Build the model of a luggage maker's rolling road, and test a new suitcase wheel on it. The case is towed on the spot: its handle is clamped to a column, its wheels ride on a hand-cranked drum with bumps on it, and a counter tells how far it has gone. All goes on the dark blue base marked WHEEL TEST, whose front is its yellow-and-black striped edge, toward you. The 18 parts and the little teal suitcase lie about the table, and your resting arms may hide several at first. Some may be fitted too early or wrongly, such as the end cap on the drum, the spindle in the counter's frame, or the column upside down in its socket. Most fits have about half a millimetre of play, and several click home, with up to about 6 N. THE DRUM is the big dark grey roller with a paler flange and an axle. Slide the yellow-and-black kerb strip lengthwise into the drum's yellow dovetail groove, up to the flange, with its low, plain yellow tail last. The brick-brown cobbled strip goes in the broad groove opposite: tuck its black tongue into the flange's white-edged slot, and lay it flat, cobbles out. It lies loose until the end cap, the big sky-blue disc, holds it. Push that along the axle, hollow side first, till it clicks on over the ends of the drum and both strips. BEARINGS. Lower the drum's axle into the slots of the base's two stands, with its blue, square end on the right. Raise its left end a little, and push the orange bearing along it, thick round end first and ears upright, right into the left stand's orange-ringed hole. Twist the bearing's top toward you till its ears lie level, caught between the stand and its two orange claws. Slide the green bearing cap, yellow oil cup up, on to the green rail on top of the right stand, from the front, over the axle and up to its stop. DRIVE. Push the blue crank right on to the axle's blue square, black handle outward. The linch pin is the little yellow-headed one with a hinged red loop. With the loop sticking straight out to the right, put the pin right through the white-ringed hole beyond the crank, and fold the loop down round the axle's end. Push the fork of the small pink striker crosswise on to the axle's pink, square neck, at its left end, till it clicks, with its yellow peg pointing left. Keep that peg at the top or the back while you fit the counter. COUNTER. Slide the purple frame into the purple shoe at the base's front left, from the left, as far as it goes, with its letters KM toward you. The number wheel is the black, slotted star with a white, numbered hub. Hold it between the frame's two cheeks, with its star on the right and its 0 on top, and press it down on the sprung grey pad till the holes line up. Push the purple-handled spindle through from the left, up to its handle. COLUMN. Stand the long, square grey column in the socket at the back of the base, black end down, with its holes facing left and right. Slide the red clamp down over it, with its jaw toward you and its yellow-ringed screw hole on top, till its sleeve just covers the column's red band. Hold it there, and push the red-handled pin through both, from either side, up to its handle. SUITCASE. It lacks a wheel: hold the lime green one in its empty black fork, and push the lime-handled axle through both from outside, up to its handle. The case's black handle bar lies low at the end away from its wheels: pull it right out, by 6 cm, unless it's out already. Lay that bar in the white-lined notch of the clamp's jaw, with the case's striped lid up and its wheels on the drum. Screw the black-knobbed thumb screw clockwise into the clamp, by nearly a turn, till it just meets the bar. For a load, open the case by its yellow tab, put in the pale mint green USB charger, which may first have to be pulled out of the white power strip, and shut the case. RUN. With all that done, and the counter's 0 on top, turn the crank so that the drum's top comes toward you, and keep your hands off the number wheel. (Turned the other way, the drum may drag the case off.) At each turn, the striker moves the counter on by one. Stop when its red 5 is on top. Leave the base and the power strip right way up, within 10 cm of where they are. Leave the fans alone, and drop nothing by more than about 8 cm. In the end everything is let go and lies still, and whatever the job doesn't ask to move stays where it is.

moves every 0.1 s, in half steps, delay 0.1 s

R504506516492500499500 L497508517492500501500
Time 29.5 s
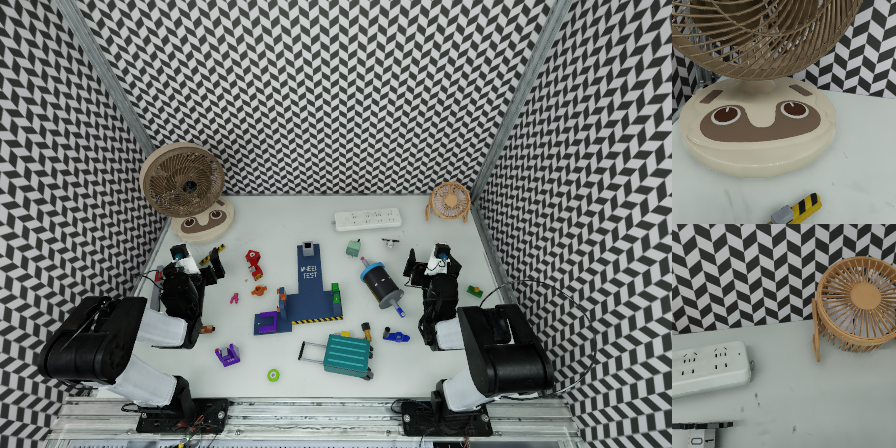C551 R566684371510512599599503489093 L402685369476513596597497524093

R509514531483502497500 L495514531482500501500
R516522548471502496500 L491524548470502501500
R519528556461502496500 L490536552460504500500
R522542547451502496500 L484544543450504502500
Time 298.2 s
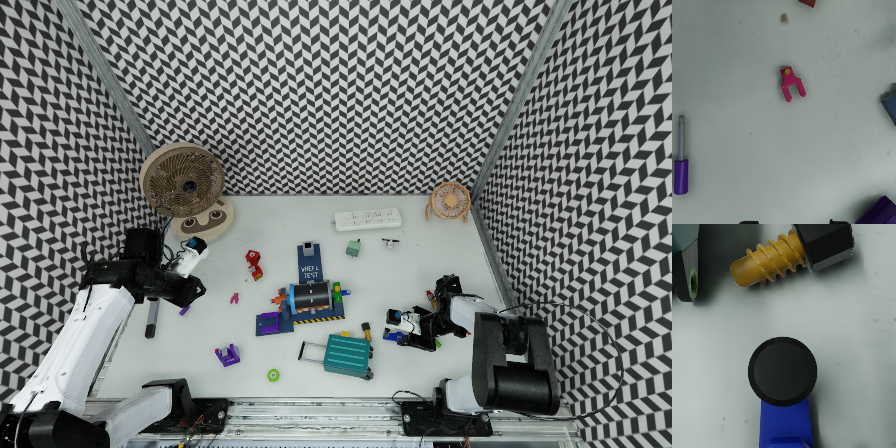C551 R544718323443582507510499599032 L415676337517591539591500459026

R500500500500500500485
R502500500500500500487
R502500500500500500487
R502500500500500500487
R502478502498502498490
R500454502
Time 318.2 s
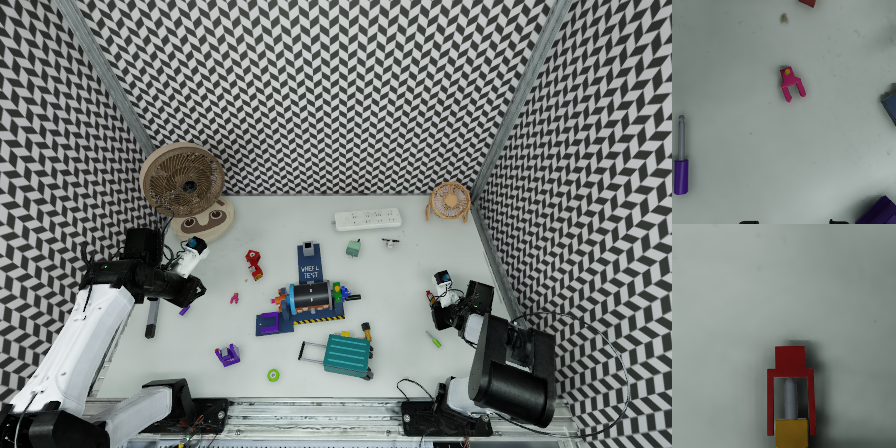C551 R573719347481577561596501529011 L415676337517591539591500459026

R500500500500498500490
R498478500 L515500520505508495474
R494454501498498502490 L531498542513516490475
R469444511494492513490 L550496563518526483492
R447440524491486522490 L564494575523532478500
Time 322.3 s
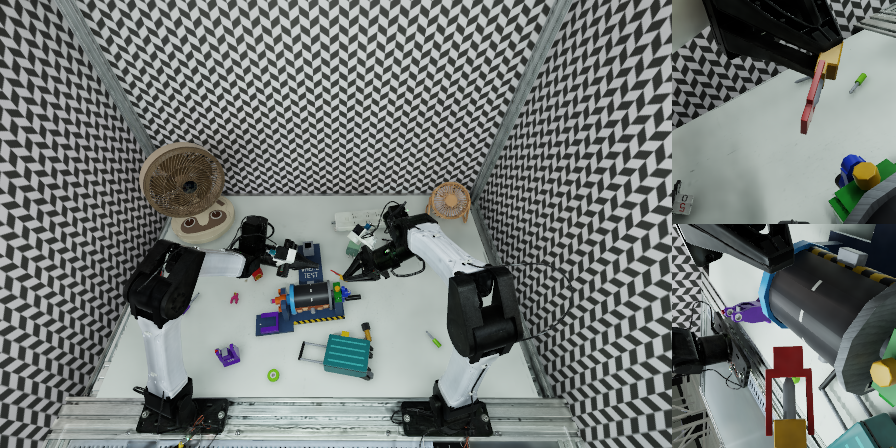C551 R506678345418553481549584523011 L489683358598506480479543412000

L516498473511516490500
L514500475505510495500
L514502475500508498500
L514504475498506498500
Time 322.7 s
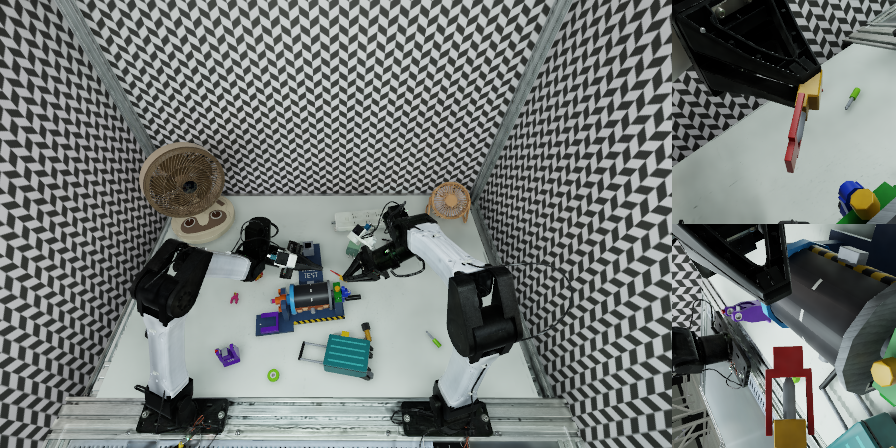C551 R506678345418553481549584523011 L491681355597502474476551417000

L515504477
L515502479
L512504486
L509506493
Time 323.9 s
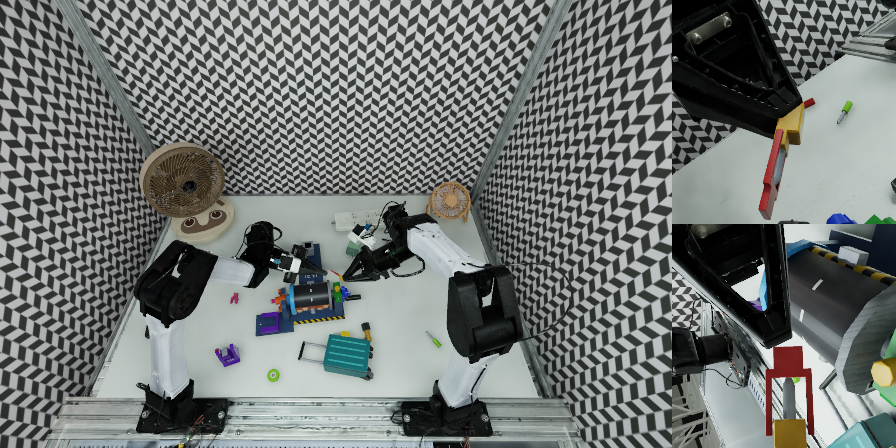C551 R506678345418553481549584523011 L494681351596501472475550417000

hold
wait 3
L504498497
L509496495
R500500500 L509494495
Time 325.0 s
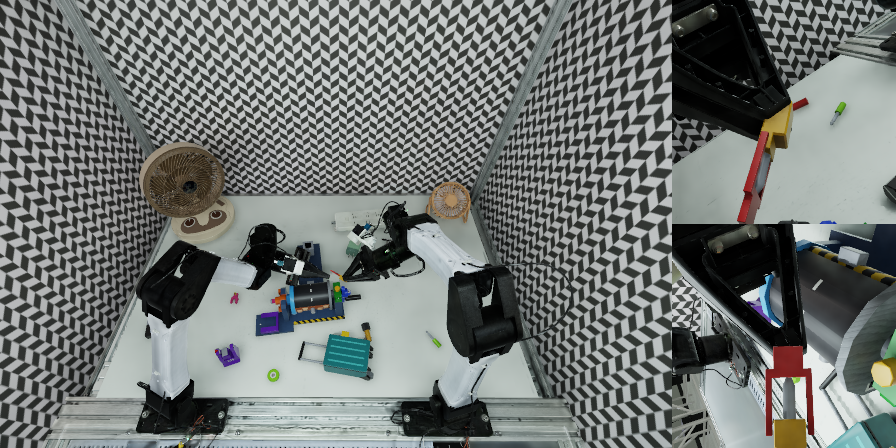C551 R506678345418553481549584523011 L496682350596502471473548416000

L510480515
L511480519
L511482521
L513486520
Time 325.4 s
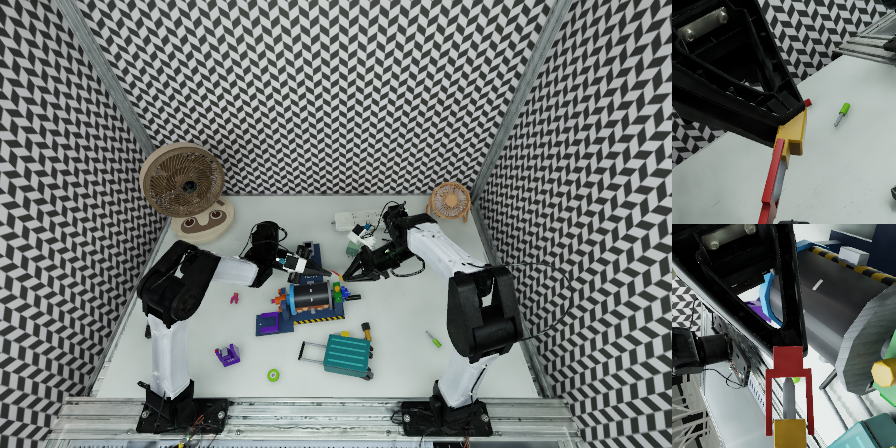C551 R506678345418553481549584523011 L497681351596502471473548417000

L515488516
L516486514
L518484513
L518482513
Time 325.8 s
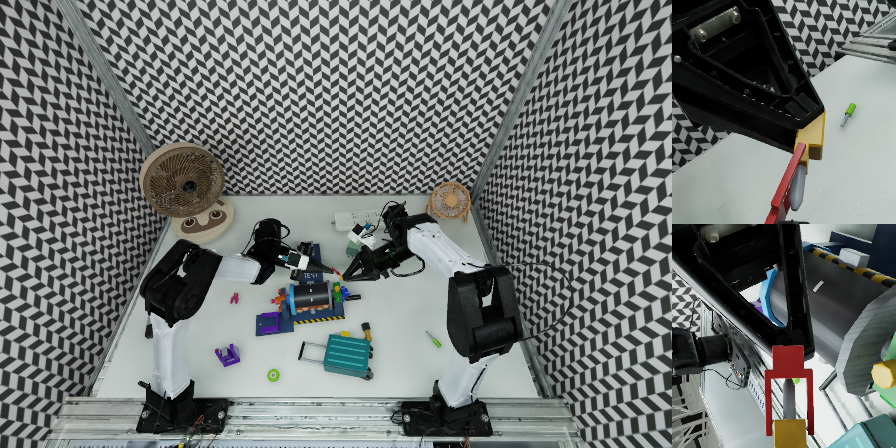C551 R506677345418553481549584524011 L499680352595502470473549417000

L520482513
L520482511
L520482509
L519480507
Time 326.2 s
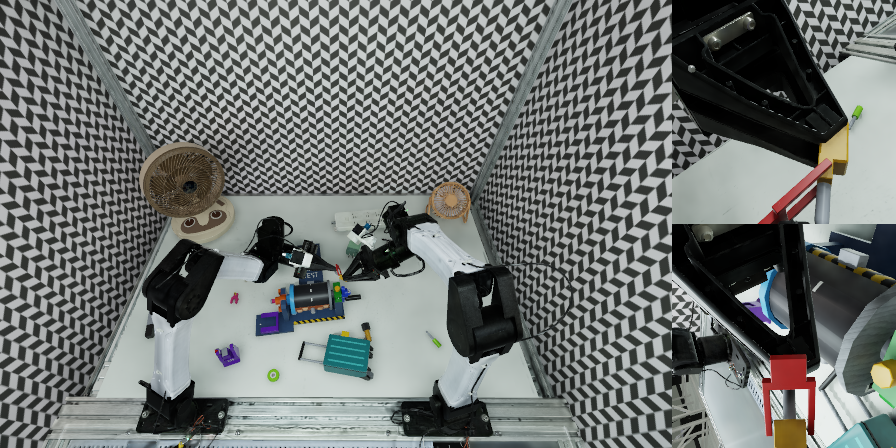C551 R506678345418554481549584524011 L501679353596502471473550417000

L521480507
L521480507
L521480505
L521482503
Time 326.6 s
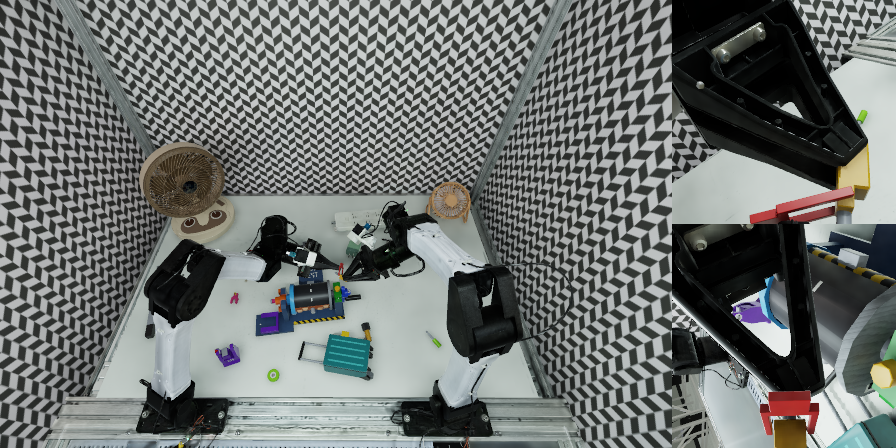C551 R506678345418554481549584524011 L503677353596502471473549417000

L514484502
L510486502
L507486505
L507486505
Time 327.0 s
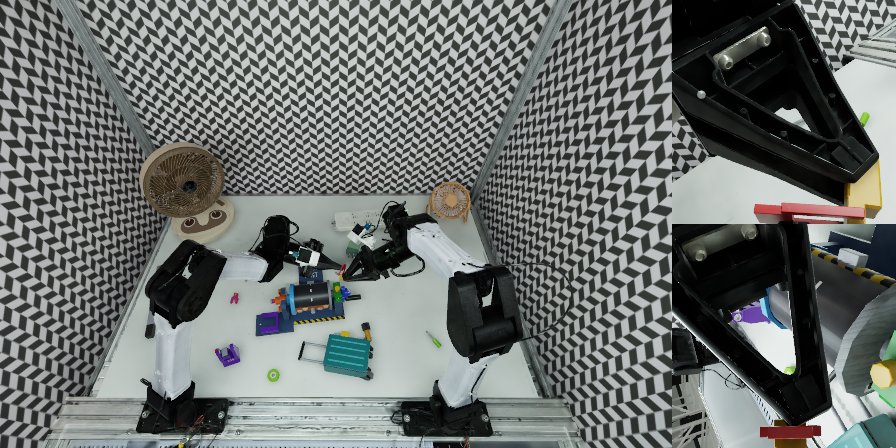C551 R506678345418554481549584524011 L505677353596503471473549417000

L507486505
L507486505
L505486503
L502492502
L502494498
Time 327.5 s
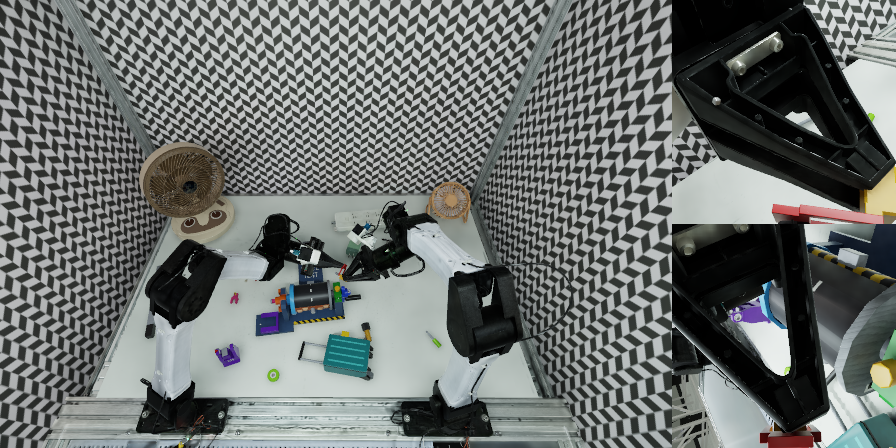C551 R506678345418554481549584524011 L505676354596503471474549417000

L502496498
L500496498
L500496498
L500496498
L500496498
L500496498
L500496498
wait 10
L500498500
L481494507
L460488514
L435482526496494503500
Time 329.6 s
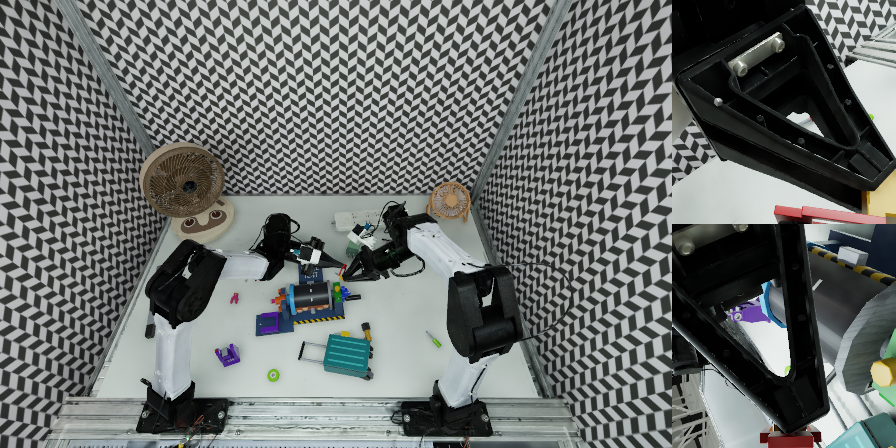C551 R506678345418554481549584523011 L505676354596503471473548417000

L417476537491488507500
L431484535491488507500
L446502531480482513528
L460518527471478519528
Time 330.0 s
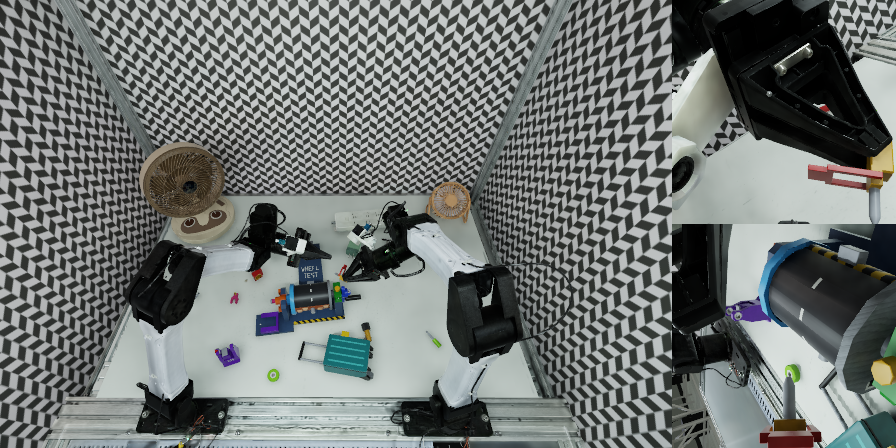C551 R506678345418554481549584523011 L496670358597504475476547415005

L462528526461472524518
L460528530460466527500
R500496500494504499490 L453532534458462527500
R500492502487510496490 L451540534454460529500
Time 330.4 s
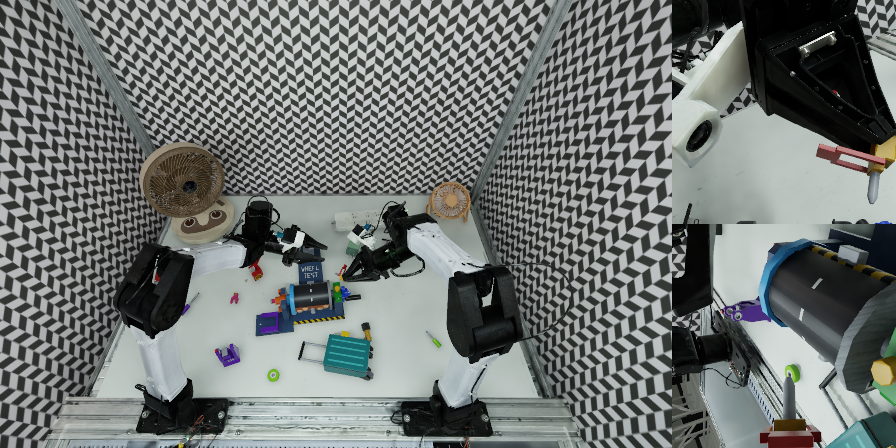C551 R506678345418554481549584523011 L493670360598510483481533407027

R502486502474518492490 L448546530452460530500
R503480504468524489490 L445548527452460530500
R503474506462528488490 L443550521452460532500
R503470508459532486490 L440550517452460532500
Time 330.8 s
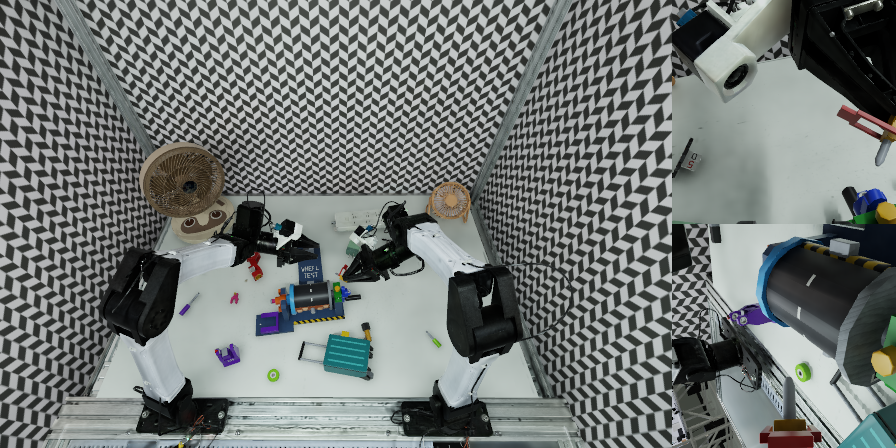C551 R506677345418554481553584509011 L487672363598520496494513401027

R505472507457534484490 L437554514452460532500
R505474505457534482490 L435558510452460532500
R507474505456534480490 L435562510452460532500
R507474505456536480490 L434564508452460532500
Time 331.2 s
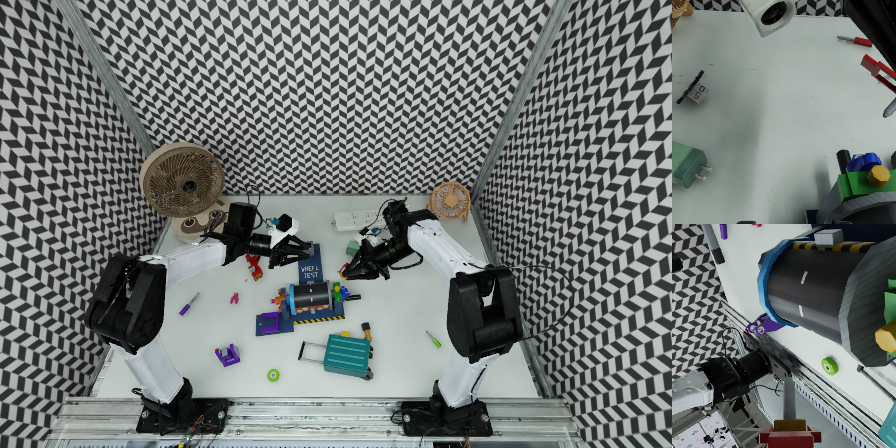C551 R506675346418554482557580483011 L481676365594533507509494401027

R507480503457536482490 L434564506454462531500
R507484503457536482490 L432564505454462531500
R507484503459536482490 L430562503454462531500
R507484505459536482490 L429560501456462531500
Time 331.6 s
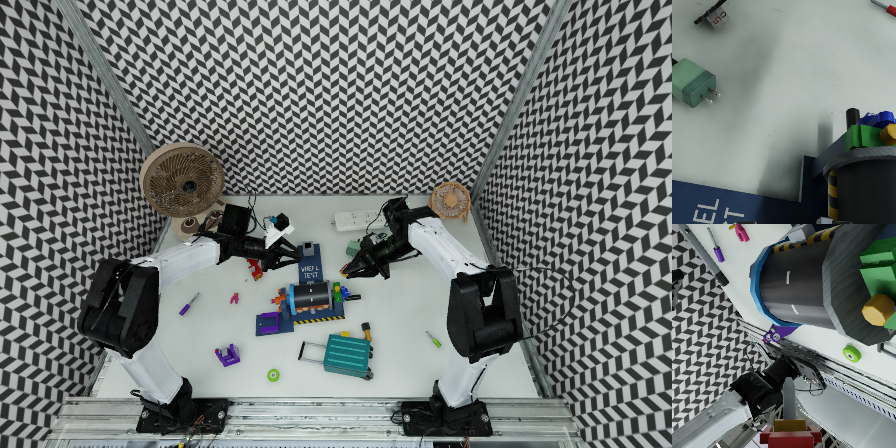C551 R506674346419556482558569457011 L474682365587548513527478406027

R507488505461538482490 L429556501458462531500
R505490507461538482490 L429552501459462533500
R505498507461538484490 L428548503461462532500
R505502507461538484490 L428546503461462534500
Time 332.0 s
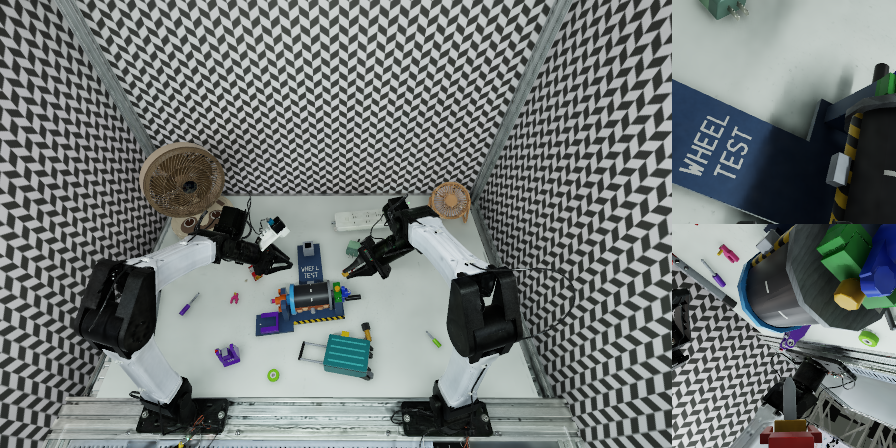C551 R507675347421559483553552433011 L467689364577562515545465418027

R507512507461538484490 L425548500461462534500
R507520505461538484490 L424550496461462534500
R509530503461540484490 L422554492459462535500
R507532505461540484490 L420556490459462537500
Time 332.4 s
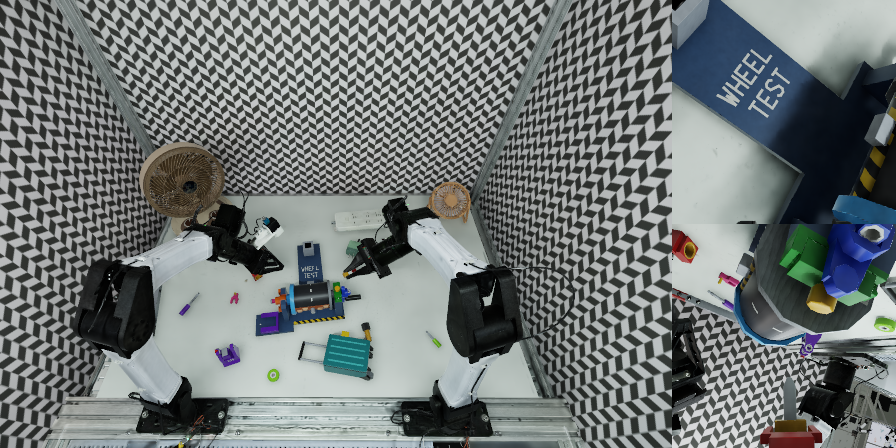C551 R507677347422560484542533416011 L459692364564575515562461432027

R507530507463538483490 L419558488457462539500
R505524509467536485490 L419562484457462539500
R505524507470534487490 L416562481456462539500
R507528505472532486490 L414560479456462541500
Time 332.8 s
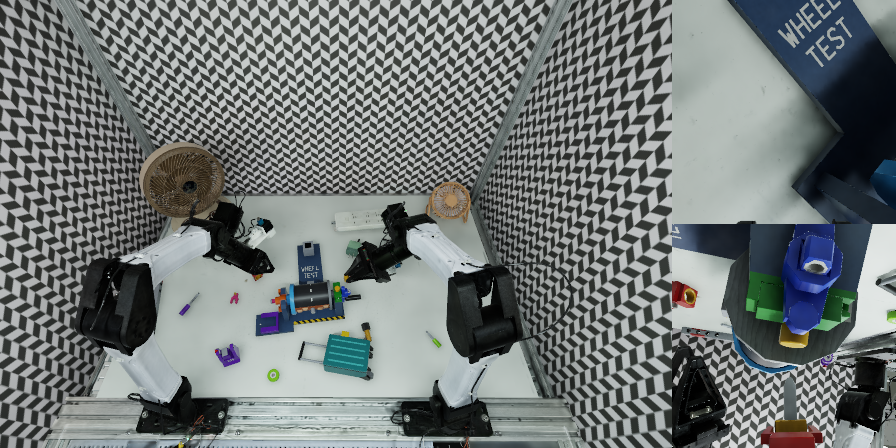C551 R508682348423562486528514405011 L451696363549586512577463448027

R507532505476526488490 L413556477458462543500
R507538505482522489490 L413552475458464543500
R505540505489516492490 L411550471458464545500
R505542503493510493490 L411546471460466545500
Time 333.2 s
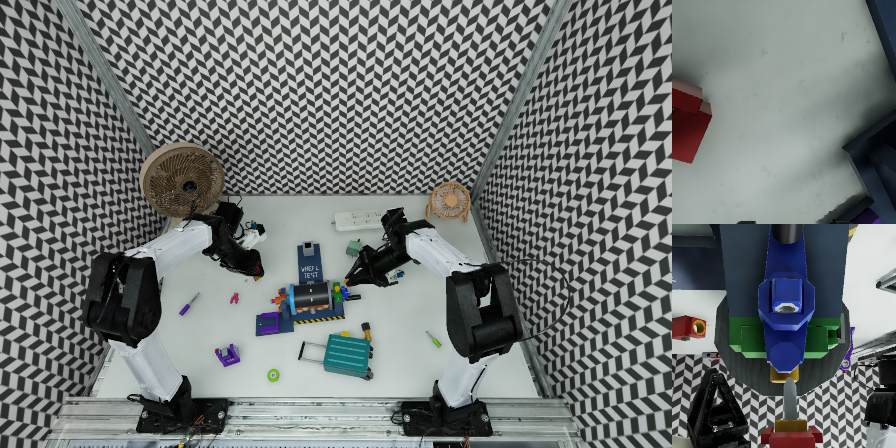C551 R508687347423563487517501402011 L442700362532594505590471466027

R503530506497506494490 L427540473467472535500
R503520508499504494490 L431534472469476533500
R503514506499504494490 L435530474472478531500
R505512503499502494490 L437530475472480529500
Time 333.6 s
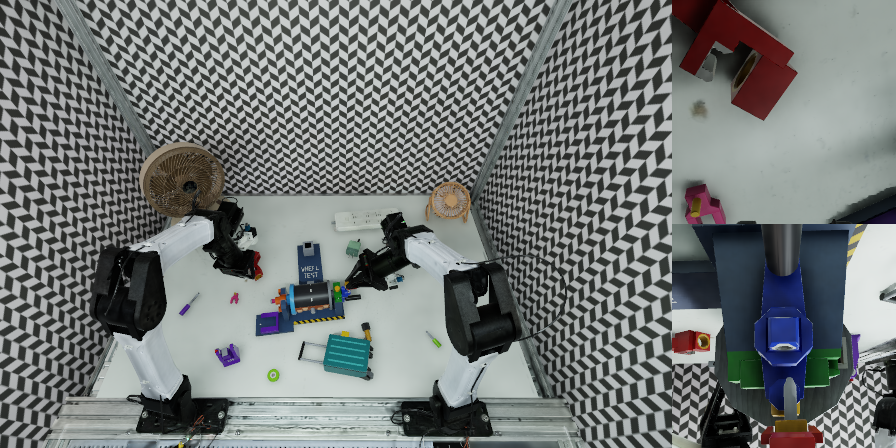C551 R508690348423563488515500401011 L435703360518598498596482480027

R504512501499502494490 L441530475474482526500
R504512499499502494490 L446528476475484524500
R504510499 L450526475477484524500
R504508499 L450524477477486524500
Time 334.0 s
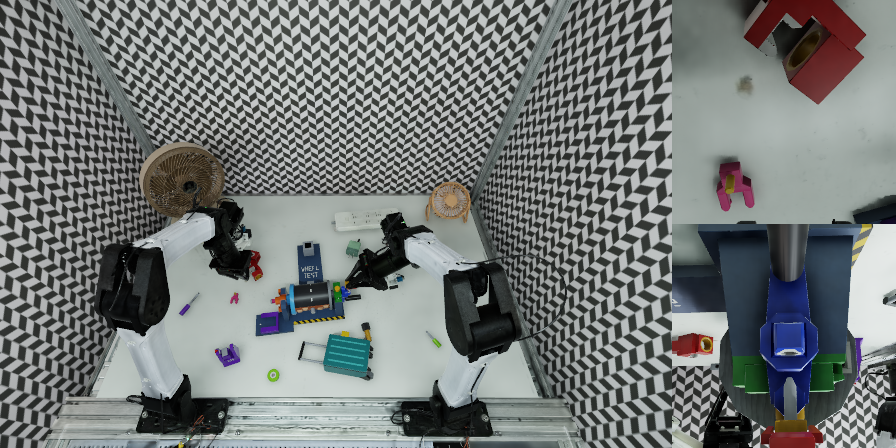C551 R508691348424564489514500401011 L431703360509599493599490487027

R502504500 L450524477477486522500
L454524477479488520500
L460522478482490515500
L466522479484492513500
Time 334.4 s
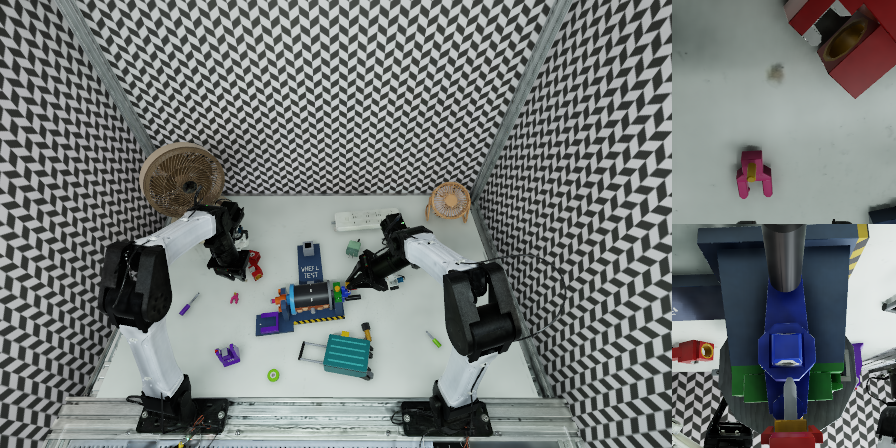C551 R509691348425565489514499401011 L428704359504599490599495491027

L469522481485494510500
L471522482485494510500
L471522482485494508500
L475518484487496508500
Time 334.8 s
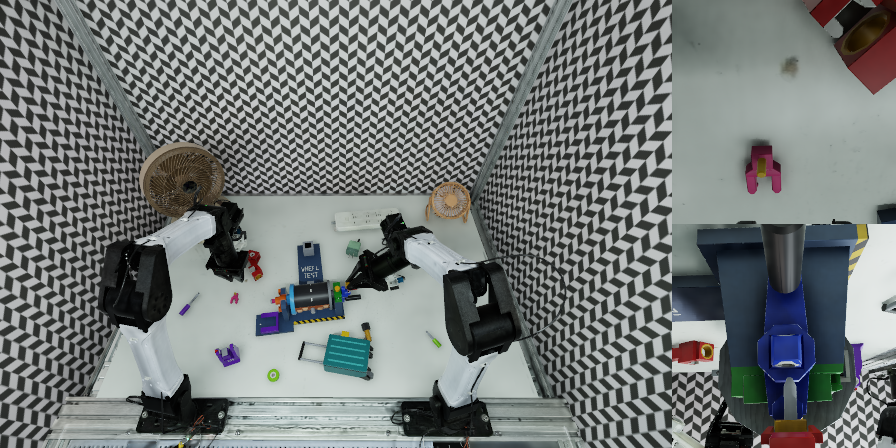C551 R509692348425565489514499401011 L427705358502599488600497493027

L484510488491498505500
L495502493
hold
hold
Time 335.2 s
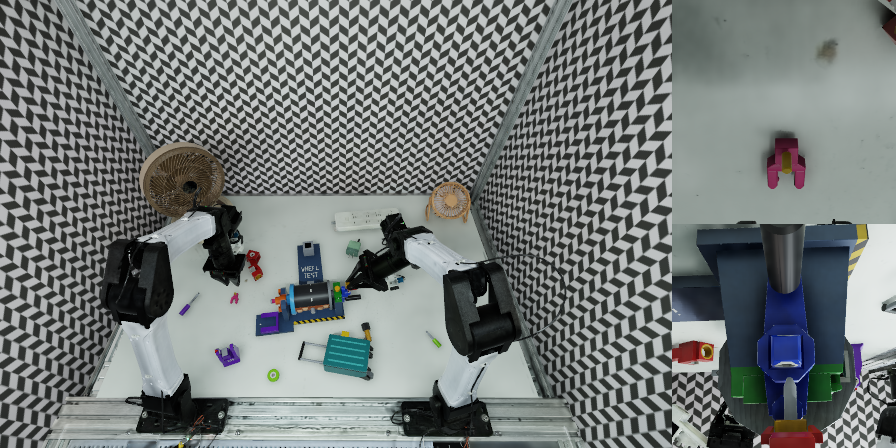C551 R509692348425565489514499401011 L424706356499599483600500494027

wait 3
R500502502
R500504502
R500506502498500500490
R500508502
R500510502
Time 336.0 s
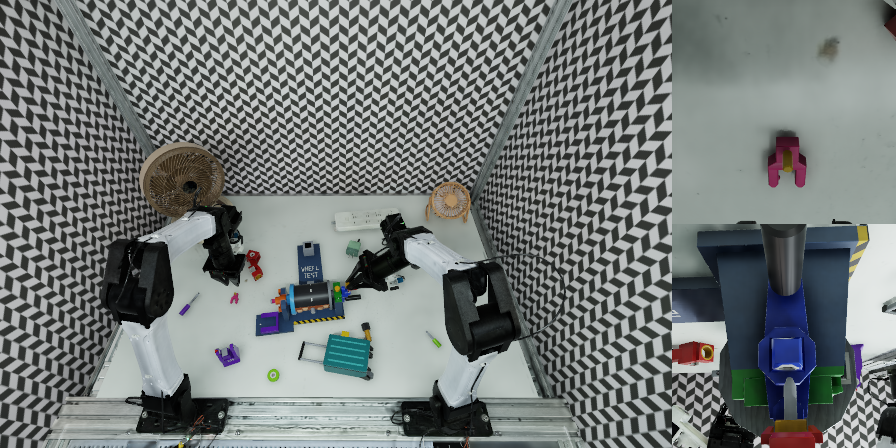C551 R509692348425565489514499401011 L424706356499599483600500494027

R500508502498502498490
R500504502
R502502500
R502502500
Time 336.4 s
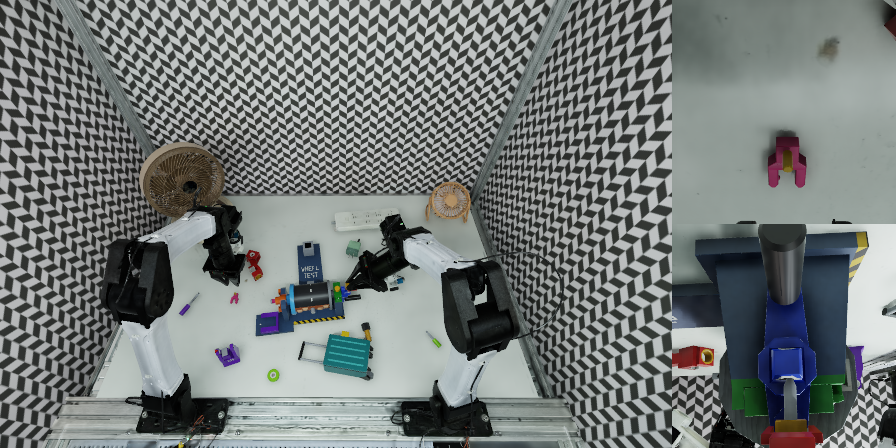C551 R509693348425565489513498401011 L424706356499599483600500494027

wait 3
R500502502
R500504502502500502490
R500510500500500500490
R502514500
R502514500
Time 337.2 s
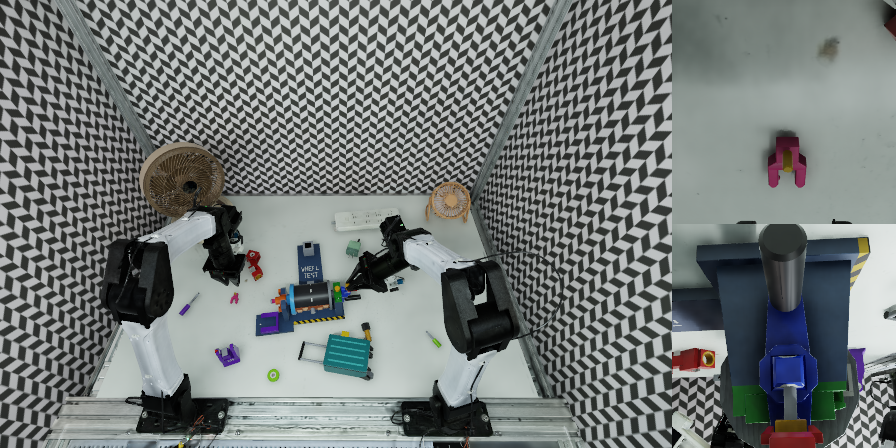C551 R509694348425565489513498401011 L424706356499599483600500494027

R502518500
R502520500
R502518500
R502516500
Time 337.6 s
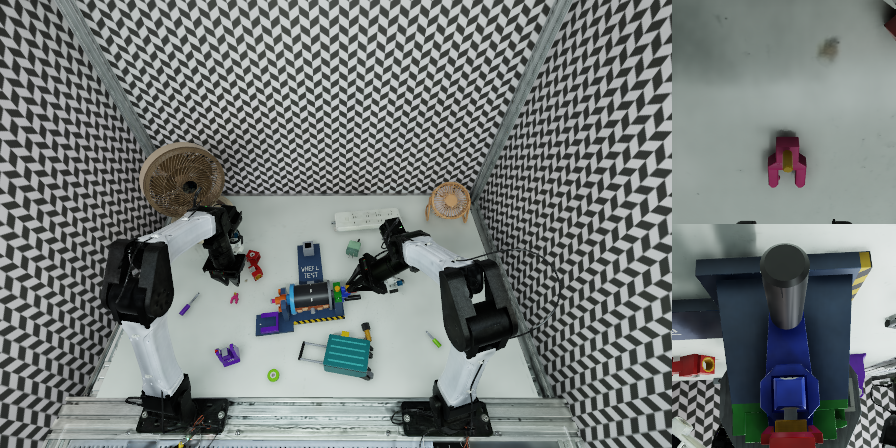C551 R509696348425565489513498401011 L424706356499599483600500494027

R504514497498500498490
R505518495495500495490
R505520493495500495490
R507522493493500495490
R509526491493500493490
R510530488491500491490
R510534488491500491490
R512538486490500489490
R500500500500500500490
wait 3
R502502500500500498514
R502502500500500498514
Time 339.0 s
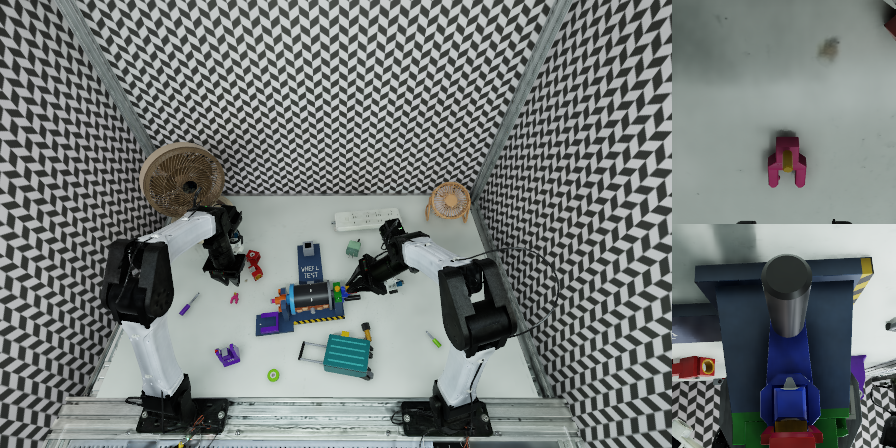C551 R509697348425565489513498401012 L424706356499599483600500494027

R512492502500500498512
R525482504
R537478506
R542474512
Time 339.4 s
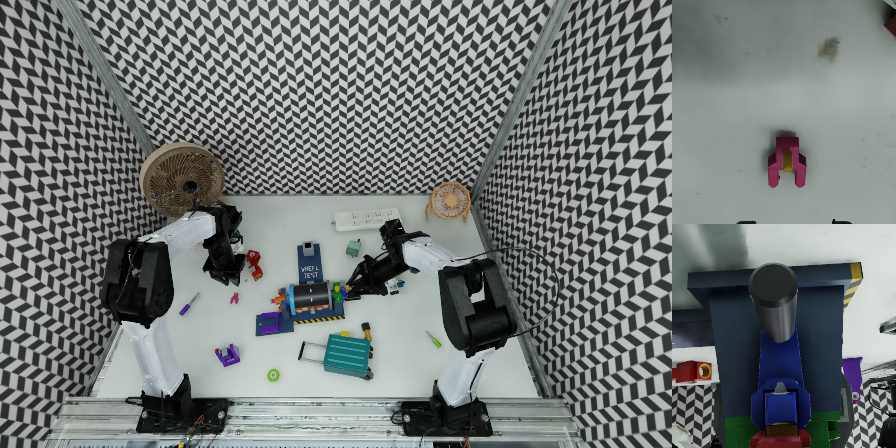C551 R510697347426566488513496401024 L424706356499599483600500494027

R540476512503500504500
R533480507
R523484503
R510490502
